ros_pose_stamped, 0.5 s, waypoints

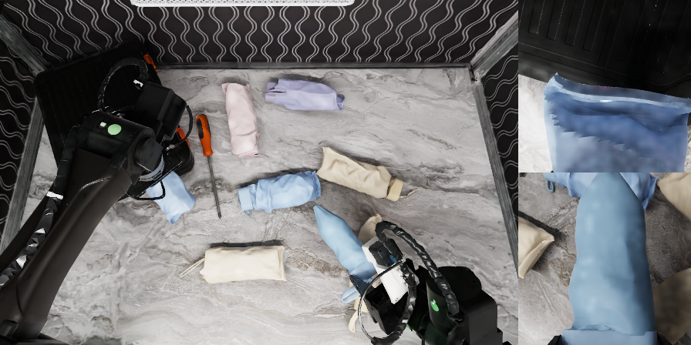R 223 -190 148, 53 40 -75, 55 -83 -5, 53. L 411 208 154, 21 25 -95, 68 -73 -5, 54. Camera 205 -3 754, 32 0 -95, 0 -100 0
right_pose: {position: {x: 0.2231, y: -0.1902, z: 0.1479}, orientation: {x: -0.899, y: -0.261, z: -0.328, w: 0.124}}
right_gripper: {position: 0.0532}
left_pose: {position: {x: 0.4111, y: 0.2083, z: 0.1543}, orientation: {x: -0.920, y: -0.355, z: -0.143, w: 0.081}}
left_gripper: {position: 0.0544}

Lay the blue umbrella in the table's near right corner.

right_pose: {position: {x: 0.1971, y: -0.3008, z: 0.1286}, orientation: {x: -0.926, y: -0.178, z: -0.300, w: 0.146}}
right_gripper: {position: 0.0129}
left_pose: {position: {x: 0.4562, y: 0.2989, z: 0.1655}, orientation: {x: -0.957, y: -0.249, z: -0.145, w: 0.042}}
left_gripper: {position: 0.0150}
